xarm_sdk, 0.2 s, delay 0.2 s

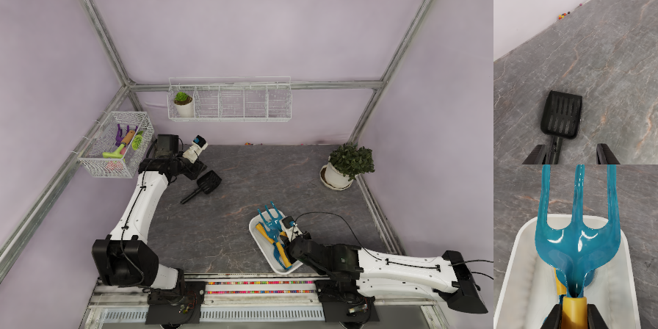R 153 -90 131, 66 40 -63, 54 -84 3, 20. L 395 230 258, 61 -38 -70, -60 -79 -10, 39. Camera -112 50 868, 64 0 -77, -1 -100 0
right.set_servo_cartesian([153.4, -89.6, 131.0, 177.6, -50.9, 34.4])
right.set_gripper_position(184)
left.set_servo_cartesian([394.5, 229.7, 257.8, -171.7, -45.3, -43.2])
left.set_gripper_position(366)

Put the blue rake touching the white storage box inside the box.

right.set_servo_cartesian([154.8, -92.9, 135.9, 179.4, -52.2, 31.4])
right.set_gripper_position(0)
left.set_servo_cartesian([401.5, 226.8, 290.7, -164.7, -50.7, -49.0])
left.set_gripper_position(372)
